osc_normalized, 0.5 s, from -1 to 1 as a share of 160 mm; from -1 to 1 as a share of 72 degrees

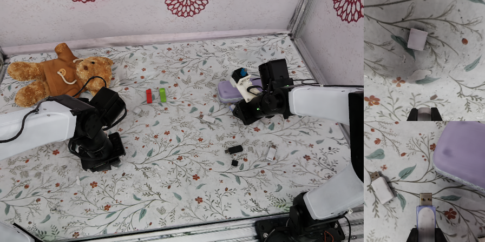R 343 -233 54, 49 30 -82, 43 -90 -7, 16. L 217 142 48, 4 -9 -99, 26 -96 10, 16. Camera -117 -1 691, 57 -7 -82, -12 -99 0

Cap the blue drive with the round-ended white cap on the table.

[-0.129, 0.558, 0.366, 0.601, 0.064, -0.037, 1.00, 0.375, -0.308, 0.326, -0.462, -0.118, 0.113, 1.00]
